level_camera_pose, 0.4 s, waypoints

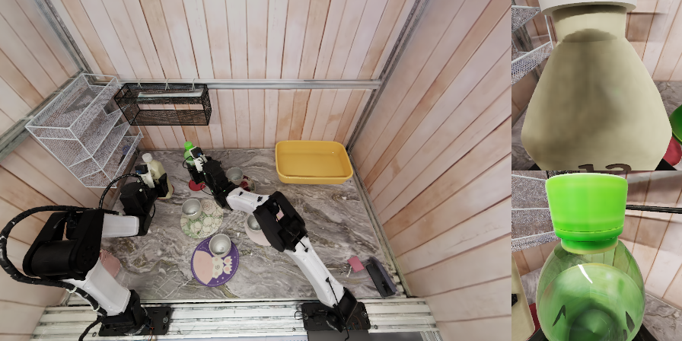R -252 628 566, -64 8 76, 76 -2 65, 57. L -402 664 515, -5 20 98, 100 -2 5, 57. Camera 801, 0 77 64, 100 0 0
R437657392436508576576498565057 L400666379495520598600498505057

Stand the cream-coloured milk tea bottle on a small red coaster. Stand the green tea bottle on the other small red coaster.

R430662395436507576576499565017 L393663384496506600600500504017
